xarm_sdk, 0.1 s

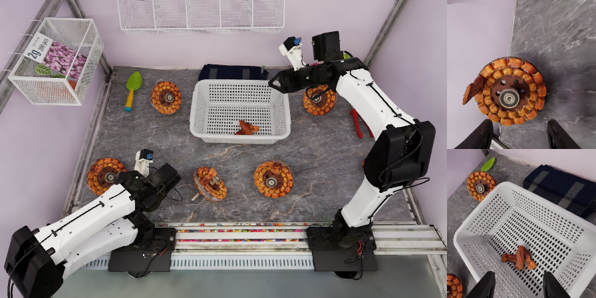R 427 -117 250, 45 64 -62, 59 -74 -33, 44. L 155 356 113, 56 62 -55, 9 -70 -71, 52. Camera -189 42 872, 51 1 -86, 0 -100 -2
right.set_servo_cartesian([426.8, -117.1, 249.8, -152.1, -45.1, 18.0])
right.set_gripper_position(421)
left.set_servo_cartesian([155.4, 355.8, 113.4, -127.9, -26.7, -22.9])
left.set_gripper_position(494)

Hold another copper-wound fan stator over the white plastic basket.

right.set_servo_cartesian([411.5, -95.3, 261.1, -143.5, -43.8, 17.5])
right.set_gripper_position(409)
left.set_servo_cartesian([151.9, 365.9, 113.0, -123.9, -24.9, -23.7])
left.set_gripper_position(485)
